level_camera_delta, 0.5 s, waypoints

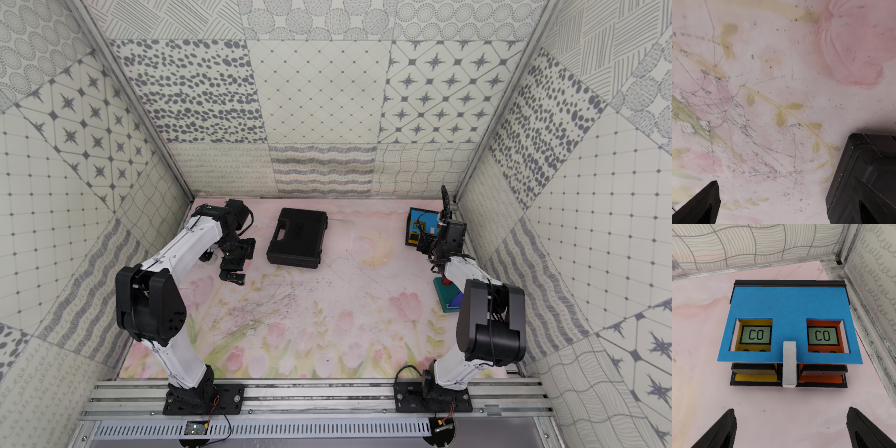R 342 769 552, 15 64 76, 98 0 -20, 78. L -279 756 430, 6 100 -2, 7 2 100, 92. Camera 878, 0 78 63, 100 -1 0

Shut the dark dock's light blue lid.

R498472485499500500514 L500500500500500500501
